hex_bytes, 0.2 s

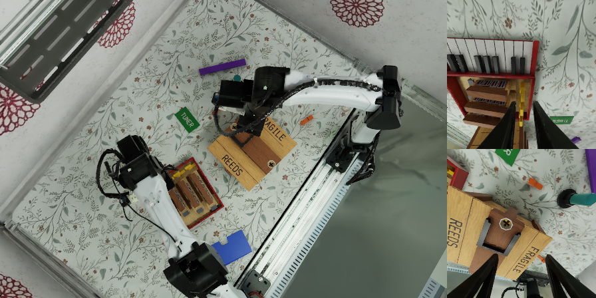R 80 828 247, -4 100 3, 30 -1 95, 71. L -185 898 76, 0 100 0, -58 0 81, 27. Camera 985, 0 98 19, 100 0 0

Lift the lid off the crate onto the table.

7407038377EF83499B2F2800800800800800800B3F
